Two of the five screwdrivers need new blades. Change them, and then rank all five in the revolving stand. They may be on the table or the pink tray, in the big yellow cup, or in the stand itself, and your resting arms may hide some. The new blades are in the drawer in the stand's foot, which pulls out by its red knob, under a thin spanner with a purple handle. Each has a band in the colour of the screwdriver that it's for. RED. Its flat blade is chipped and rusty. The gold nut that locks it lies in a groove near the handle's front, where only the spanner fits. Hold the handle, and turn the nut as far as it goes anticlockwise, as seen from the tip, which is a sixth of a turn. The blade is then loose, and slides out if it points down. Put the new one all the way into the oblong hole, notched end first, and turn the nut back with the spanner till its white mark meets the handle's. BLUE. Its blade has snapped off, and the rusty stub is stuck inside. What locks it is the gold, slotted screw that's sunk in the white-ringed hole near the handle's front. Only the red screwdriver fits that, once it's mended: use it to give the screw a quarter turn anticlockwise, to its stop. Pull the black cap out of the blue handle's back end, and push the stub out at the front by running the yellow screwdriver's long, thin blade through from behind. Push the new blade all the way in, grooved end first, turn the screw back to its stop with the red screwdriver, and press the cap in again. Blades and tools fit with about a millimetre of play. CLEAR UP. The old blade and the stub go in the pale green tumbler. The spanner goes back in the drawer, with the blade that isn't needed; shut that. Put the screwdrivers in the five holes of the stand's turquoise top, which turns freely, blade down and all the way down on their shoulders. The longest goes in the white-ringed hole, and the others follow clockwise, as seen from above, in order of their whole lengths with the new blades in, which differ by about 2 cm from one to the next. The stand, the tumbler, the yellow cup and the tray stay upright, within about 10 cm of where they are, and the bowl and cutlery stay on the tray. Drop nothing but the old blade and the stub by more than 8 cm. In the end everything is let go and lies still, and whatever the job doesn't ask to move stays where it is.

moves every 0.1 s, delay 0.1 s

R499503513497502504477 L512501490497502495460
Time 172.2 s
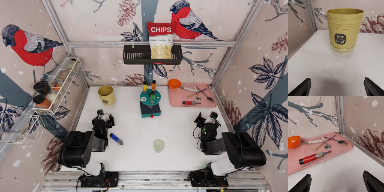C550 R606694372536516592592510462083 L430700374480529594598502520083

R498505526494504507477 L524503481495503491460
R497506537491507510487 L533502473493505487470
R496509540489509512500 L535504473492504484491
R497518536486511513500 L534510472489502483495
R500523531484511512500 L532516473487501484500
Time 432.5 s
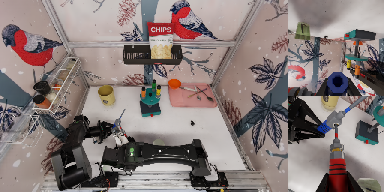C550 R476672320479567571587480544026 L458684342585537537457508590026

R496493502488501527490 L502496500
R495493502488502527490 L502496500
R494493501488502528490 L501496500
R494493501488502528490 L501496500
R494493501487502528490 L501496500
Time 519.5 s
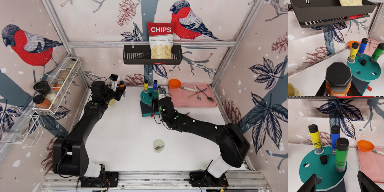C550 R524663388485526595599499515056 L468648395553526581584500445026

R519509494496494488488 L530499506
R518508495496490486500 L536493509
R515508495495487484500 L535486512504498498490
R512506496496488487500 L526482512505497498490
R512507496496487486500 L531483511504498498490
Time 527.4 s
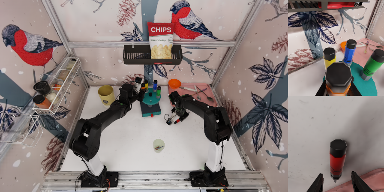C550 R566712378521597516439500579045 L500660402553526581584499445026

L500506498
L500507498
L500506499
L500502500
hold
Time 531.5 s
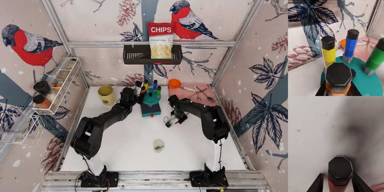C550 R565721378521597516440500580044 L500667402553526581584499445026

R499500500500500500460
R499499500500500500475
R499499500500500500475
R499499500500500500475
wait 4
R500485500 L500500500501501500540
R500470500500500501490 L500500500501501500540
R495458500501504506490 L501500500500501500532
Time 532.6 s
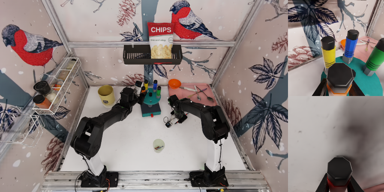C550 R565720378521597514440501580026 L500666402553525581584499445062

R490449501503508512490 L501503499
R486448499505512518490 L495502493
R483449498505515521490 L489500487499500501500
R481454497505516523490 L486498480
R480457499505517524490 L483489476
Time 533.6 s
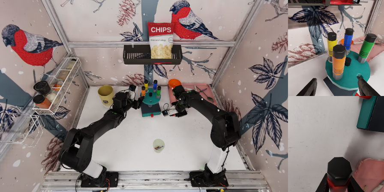C550 R552696376486597518473478594026 L490662389552524582584499446064

R483463505507512520490 L470493471498501502500
R482463506507512520490 L469495470498502502500
R482461506508511520490 L468497469497502503500
R482461505508511520490 L467497468498503502500
R482463504508512520490 L469496467497504502500
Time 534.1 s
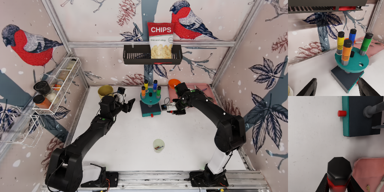C550 R547687376472593524491472596026 L476657380551523583585499448064

R483465504507512520490 L470499467497504502500
R483464504507512520490 L471499466496504502500
R481462505508511521490 L472501465496505502500
R480462504508510520490 L473502466496505502500
R477458504509511523490 L486506474496505502500
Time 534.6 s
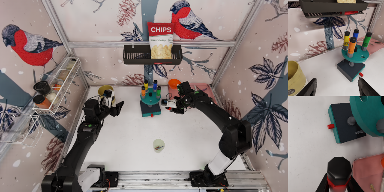C550 R543681376461586532510470595026 L460652370549522584586500450064

R475453505510513525490 L499509482495506501500
R475450505510515527490 L506511488495506501500
R474446506511516528490 L505510491496504501500
R474445507511516529490 L504507493497503501500
R474444507511516529490 L503506494498502501500
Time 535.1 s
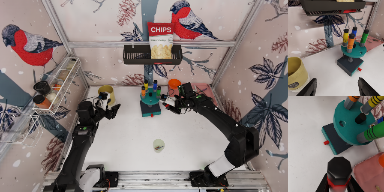C550 R535671375449574544534471589026 L459653367552525582585500447064

R475443508511517529490 L502505495
R477442508512517529490 L501502496
R479440509512518529490 L500500497
R481438510513519529490
R482436510513520530490
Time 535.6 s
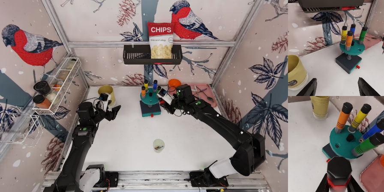C550 R525661374441558556557480580026 L459654366553526581584500446064

R483436510513520530490
R483437514513520530490
R483437520513520530490
R485448532513517525490
R487460541512514520490
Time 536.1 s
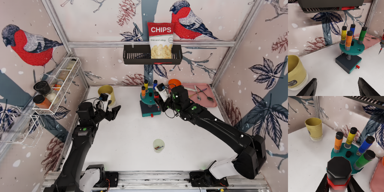C550 R516650376441541570574493567026 L459655366553526581584499445064

R492466537511510515490
R493467533511507512490
R495462529512505511490
R494459529512503511490
R496464527512503510490
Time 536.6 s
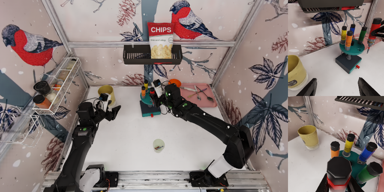C550 R511653387444538574578496562026 L459655366553526581584499445064

R500466520511503509490
R501469515511502508490
R501470511511502508490
R502471511511502508490
R502475511510502508490
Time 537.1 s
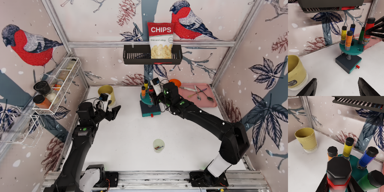C550 R510653390444536575579497561026 L459655366553526581584499445064

R502480511509502507490
R502483511509502507490
R503483511509502506490
R504483511509502506490
R505481511509503505490
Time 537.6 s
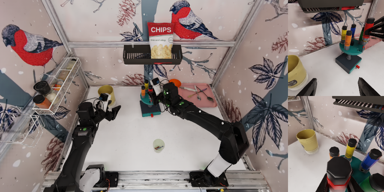C550 R509654390443535574579498562026 L459655366553526581584499445064

R505480511509503505490
R506481511509503505490
R506481511509503505490
R506481511509503505490
R507481511508504504490
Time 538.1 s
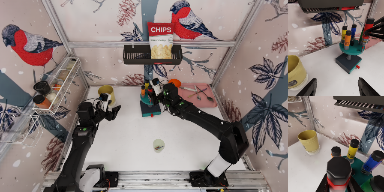C550 R508654390441533574578499563026 L459654366553526581584500445064

R507481511508504503490
R507482510508504503490
R506482509508503502490
R503483507507503502490
R501483504506502502490
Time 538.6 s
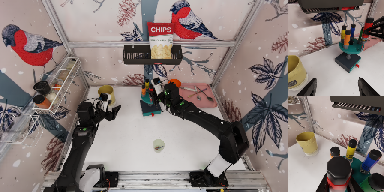C550 R510653391442532575579499561026 L459654366553526581584500445064

R499486502505501502490
R497488500503500502490
R497491499
R497493498
R497494497
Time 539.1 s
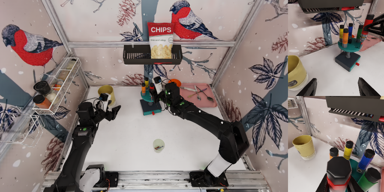C550 R511651393444528578581497559026 L459654366553526581584500445064

R497494497
R497495497
R497495498
R497496497
R496510494496497499490
R496522492492496497490
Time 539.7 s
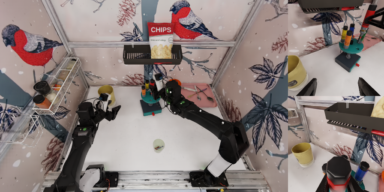C550 R511643395445519581582495557026 L459654366553526581584500445064

R497523492492496497490
R497523492492497497490
R498520493493497497490
R499515495495498498490
R500508497
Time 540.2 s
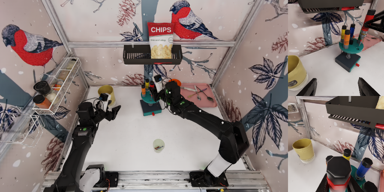C550 R511648393444526579581496559026 L459654366553526581584500445064

R500502498
hold
R500496500
R500496500
R500496500
R501496501
R501496501
R500496501
R500496500
R500496500
R499497505501505502490
R498498510500509503490
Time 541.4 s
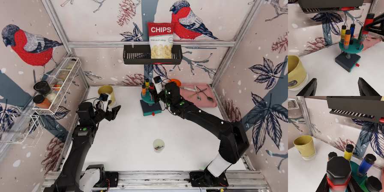C550 R511650393444528578580497559026 L459654366553526581584500445064

R499502510500509503490
R497507509500506502490
R496512508500504501490
R496518507
R496527506
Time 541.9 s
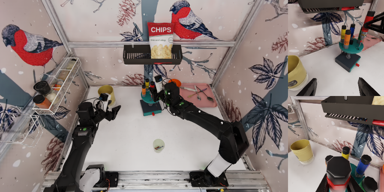C550 R512648394448524582584499554026 L459654366553526581584500445064

R496534506498501498490
R496535506498501498490
R496531506
R496526505
R497522505
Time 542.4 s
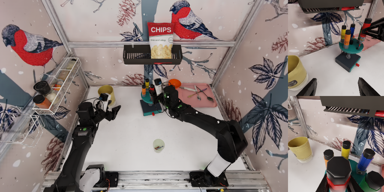C550 R511655394448525582584499554026 L459654366553526581584500446064

R497522505
R497524506
R497526506498501498490
R497524505498501498490
R498520505498501498490
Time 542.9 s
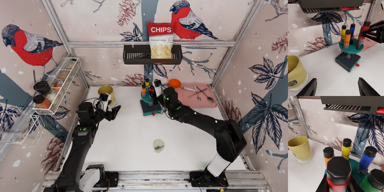C550 R511658395448524582584499554026 L459654366553526581584500446064

R498517505498501498490
R498516505498501498490
R498517505498501498490
R498517505498501498490
R499515504498501498490
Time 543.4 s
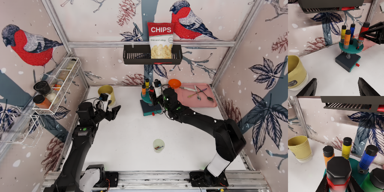C550 R511659395448524582584499554026 L459654366553526581584500446064

R500510502
R500504501
R500500500
hold
hold
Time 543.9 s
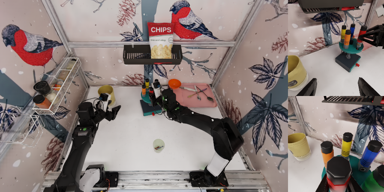C550 R511662396449526582585499553026 L459654366553526581584500446064

hold
R500504500
R500507500
R500510500
R500511500
R500508500
R500507501
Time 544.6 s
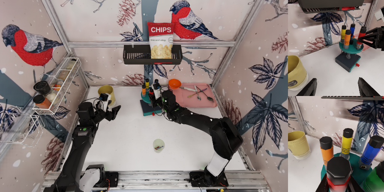C550 R511665396449526582585499553026 L459654366553526581584500446064

R500506501
R500506501
R500504501
hold
hold
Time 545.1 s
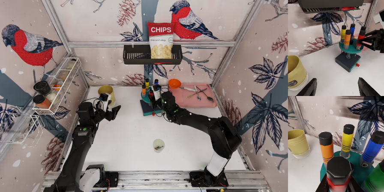C550 R511667396449526582585499553026 L459654366553526581584500446064

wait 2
R501501500500500500533
R500500500500500500533
R500500500500500500528
R500503499
R501503499
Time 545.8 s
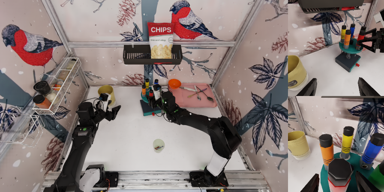C550 R511666396449525582585499553058 L459654366553526581584500446064

R501504499
R501504500
R500503499
R500502499
R503500492
R507498485
R511495479
R513483476
R515472472503500502500
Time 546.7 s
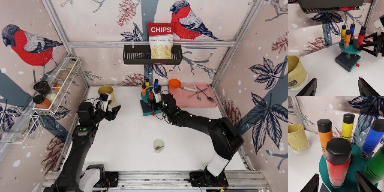C550 R513671392450529581585498553058 L459654366553526581584500446064

R518470468503500503500
R524476465
R528481464
R526485470
R527487471
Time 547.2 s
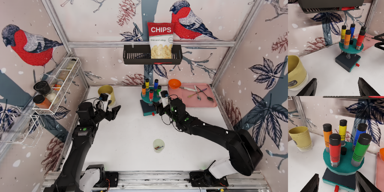C550 R523664379449526582585498553058 L459654366553526581584500446064

R528488472
R529491471
R522491479
R517492482
R514496484
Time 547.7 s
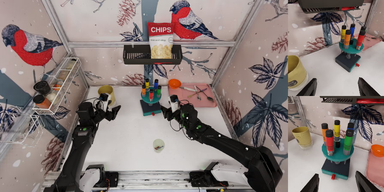C550 R532660370450525583586499552058 L459654366553526581584500446064

R515498483
R514495484
R511494487
R509496489
R508498490
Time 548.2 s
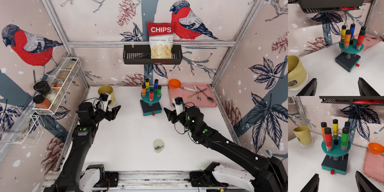C550 R537660366450525583586499552058 L459654366553526581584500446064

R507497490
R507496490
R507495491
R505496493
R503497495
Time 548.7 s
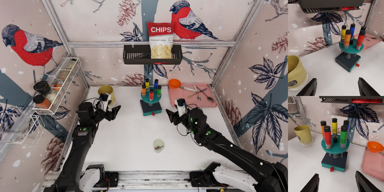C550 R539659363450526583586500552058 L459654366553526581584500446064

R501497496
R501497496
R501497496
R501496496
R501496497
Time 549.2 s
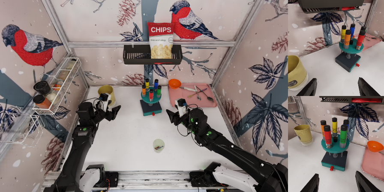C550 R539659362450526582585500552058 L459654366553526581584500446064

R501497498
hold
hold
hold
hold
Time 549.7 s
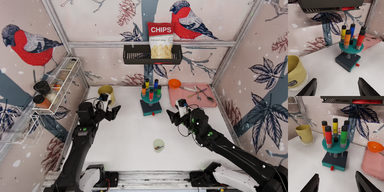C550 R540659362449526582585499553058 L459654366553526581584500446064

hold
hold
hold
hold
hold
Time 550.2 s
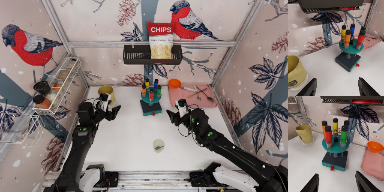C550 R540659362449526582585499553058 L459654366553526581584500446064

hold
hold
hold
hold
hold
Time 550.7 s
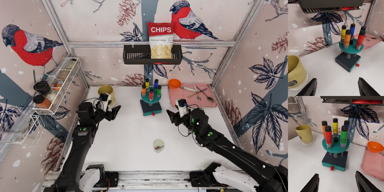C550 R540659362449526582585499553058 L459654366553526581584500446064

done
